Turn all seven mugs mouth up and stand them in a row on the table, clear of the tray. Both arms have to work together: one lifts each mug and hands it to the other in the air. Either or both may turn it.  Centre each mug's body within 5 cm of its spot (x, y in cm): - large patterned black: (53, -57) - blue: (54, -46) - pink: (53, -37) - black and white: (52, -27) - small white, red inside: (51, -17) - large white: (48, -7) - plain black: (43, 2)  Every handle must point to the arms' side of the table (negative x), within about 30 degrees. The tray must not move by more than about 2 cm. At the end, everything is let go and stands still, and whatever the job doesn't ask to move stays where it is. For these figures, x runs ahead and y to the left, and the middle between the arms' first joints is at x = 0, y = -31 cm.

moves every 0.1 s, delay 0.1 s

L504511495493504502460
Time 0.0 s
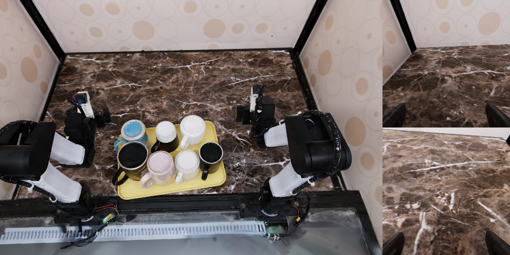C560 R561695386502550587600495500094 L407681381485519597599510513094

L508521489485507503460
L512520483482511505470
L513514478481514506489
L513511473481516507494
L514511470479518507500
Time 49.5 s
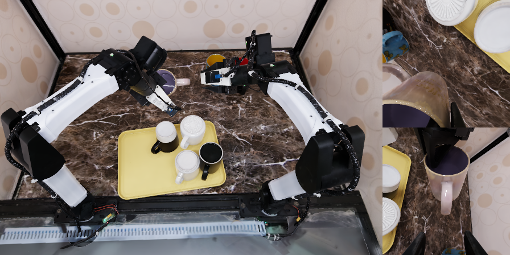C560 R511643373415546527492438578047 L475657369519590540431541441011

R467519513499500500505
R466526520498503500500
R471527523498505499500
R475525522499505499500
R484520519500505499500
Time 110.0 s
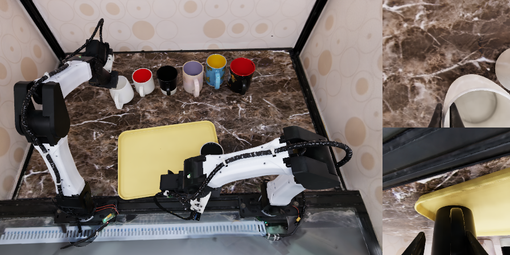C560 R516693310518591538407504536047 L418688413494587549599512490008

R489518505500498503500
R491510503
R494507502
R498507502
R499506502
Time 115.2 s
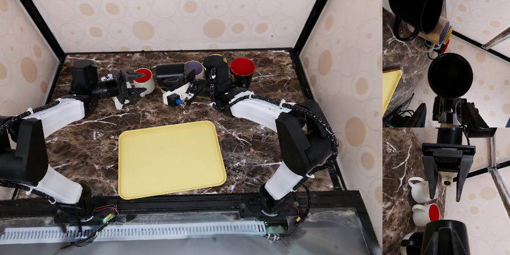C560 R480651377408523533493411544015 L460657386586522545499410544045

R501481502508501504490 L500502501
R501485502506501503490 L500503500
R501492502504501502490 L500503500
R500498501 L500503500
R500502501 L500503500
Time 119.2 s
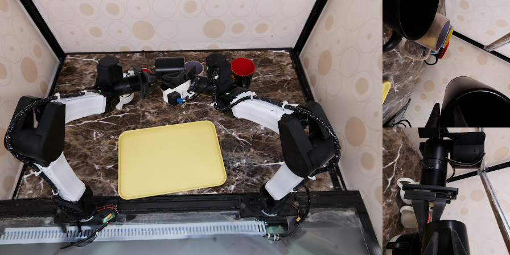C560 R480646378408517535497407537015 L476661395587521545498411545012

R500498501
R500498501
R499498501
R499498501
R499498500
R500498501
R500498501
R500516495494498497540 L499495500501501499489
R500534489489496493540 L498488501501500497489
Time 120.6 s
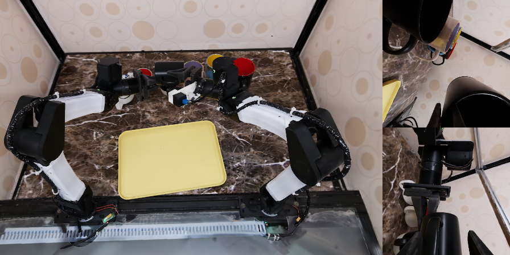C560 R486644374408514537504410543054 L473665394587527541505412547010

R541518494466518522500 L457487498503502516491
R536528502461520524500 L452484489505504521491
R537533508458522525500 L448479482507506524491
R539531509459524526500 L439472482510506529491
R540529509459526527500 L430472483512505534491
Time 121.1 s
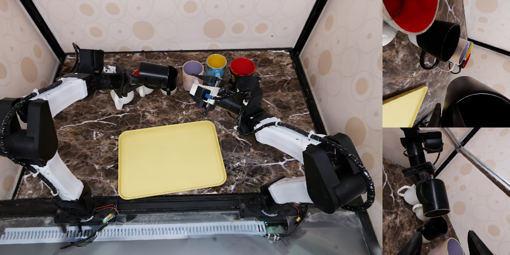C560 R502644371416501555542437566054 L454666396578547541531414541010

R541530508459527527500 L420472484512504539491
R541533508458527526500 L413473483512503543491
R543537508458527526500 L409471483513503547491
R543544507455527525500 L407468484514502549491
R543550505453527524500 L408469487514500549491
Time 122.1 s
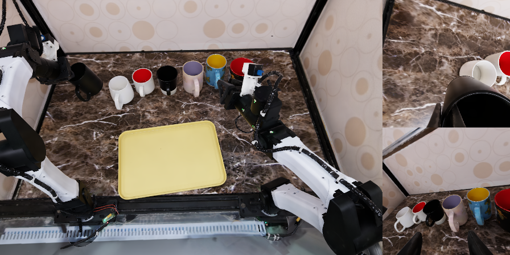C560 R529645375458511590585539535054 L395656394510583556597479514010

R535528497463521519500 L492553512494495513491
R531529496467518516500 L496544512498494509491
R523532494471512510500 L497528509502493505491
R518531494475509505500 L497519507504492503491
R511532494479505501500 L498513505503492502491
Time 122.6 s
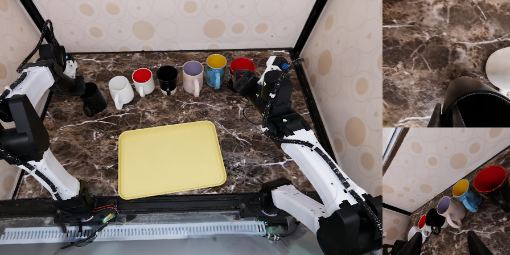C560 R542641377476528593569572497054 L394681395497590543599498510010

R506532494482502498500 L499512502502492501491
R504532494485500495500 L498509500501492500491
R503530494487499494500 L497506498501491500491
R503527495488498493500 L496504498500491500491
R502527495488498493500 L496504497500491500491
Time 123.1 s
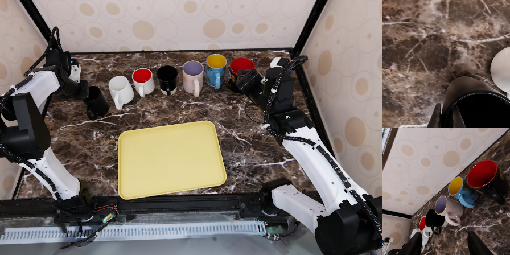C560 R544642377478533592565575489054 L394686395496590543600500510010

R501527495489498493500 L497506496499492499491
R500524494490497493500 L497508494498492499491
R500519494492498494500 L498510494498493499491
R500514495494498496500 L499511494498494500491
R500509496496499498500 L499511494498494500491
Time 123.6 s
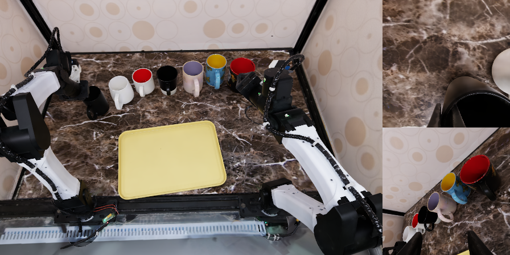C560 R545647376479540589568571484054 L394687396495590544600501510010

R499505498 L499511492497493499491
L499512491496493499491
L499512491496492499491
L499512491496492499491
L499511491496493498491
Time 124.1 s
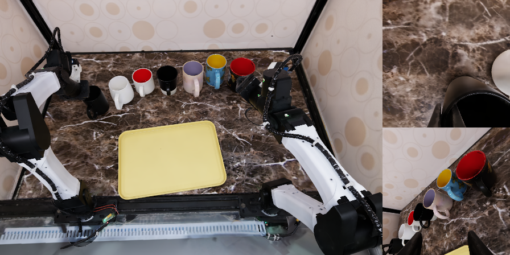C560 R545649376479543588570570482054 L394687397495589545600501509010

L500511491496494498491
L500511491496494498491
L500511491496494498491
L498503493498494499537
L495495495501494500537
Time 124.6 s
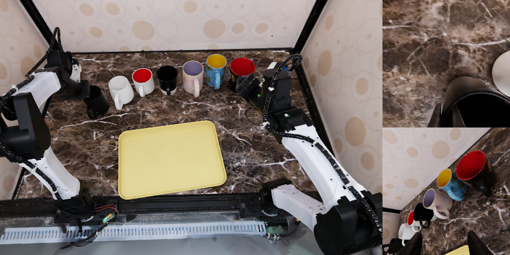C560 R545649376479543588570570482054 L394687397494589545599502510014

L495490495501495500526
L495484497503495501500
L495474497505495501500
L495464497508495501500
L496454493507495501500
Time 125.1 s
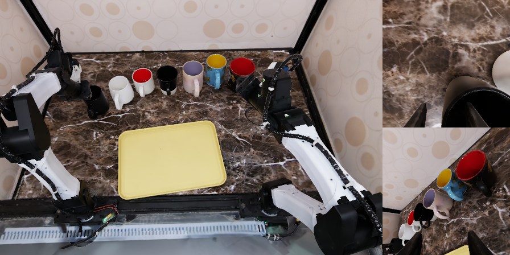C560 R545649376479543588569570482054 L394686396494588546599502510045

L496448489504495501500
L497454486500495500500
L497460486498495499500
L497473485497495499500
L497482485496495499500
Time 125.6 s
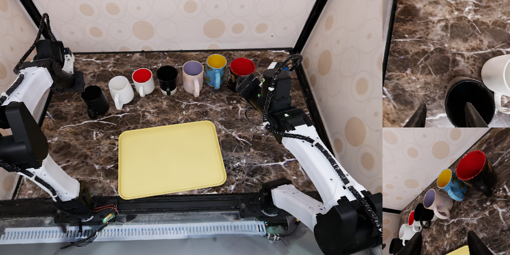C560 R545649376479543588569570482054 L394672396493586551599502511045

L497487487497495499500
L497486490499495500500
L496485492500495500500
L496485493501495500500
L496485494501495500500
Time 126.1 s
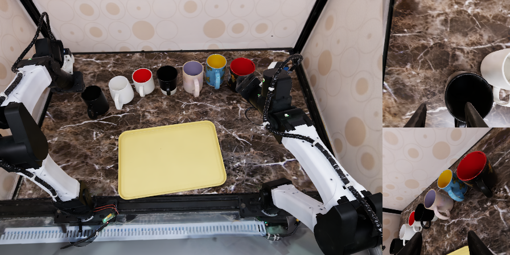C560 R545649376479542588569570483054 L395672394493588548599502510045

L496485495501495500500
L497489497501496500500
L498496498
L499502498
L500503499
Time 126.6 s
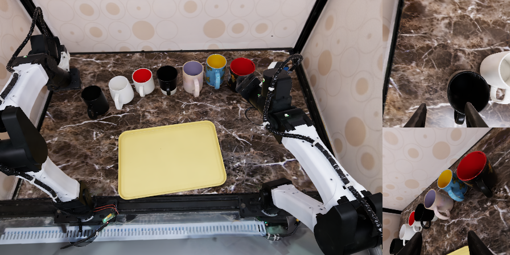C560 R545649376479542588569570483054 L394667393491587549599502515045

L500503500
L500503501
L500503501
L500502501
L500502501
L500502501
L500502501
L500502501
L500502501
L501502501
L500502501
L500502501
L500502501
L500502501
L500502501
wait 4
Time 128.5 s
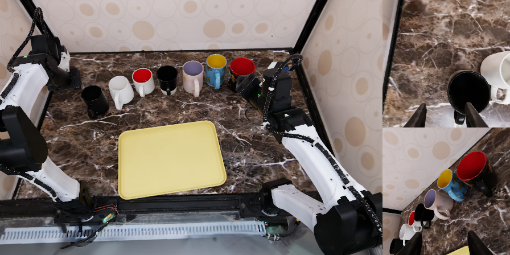C560 R545649376479542588569570483054 L394668393491587548599502515045

hold
hold
hold
hold
hold
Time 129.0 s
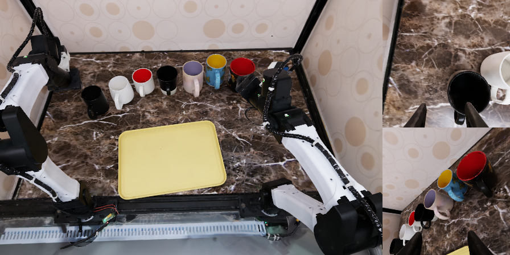C560 R545649376479542588569570483054 L394668393491587548599502515045

hold
hold
hold
hold
hold
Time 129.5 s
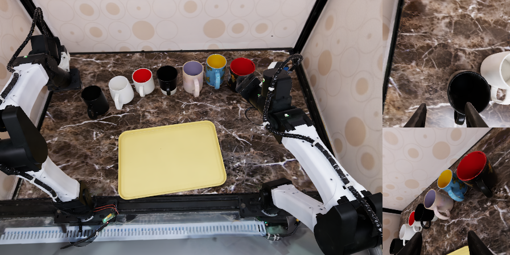C560 R545649376479542588569570483054 L394668393491587548599502515045

done
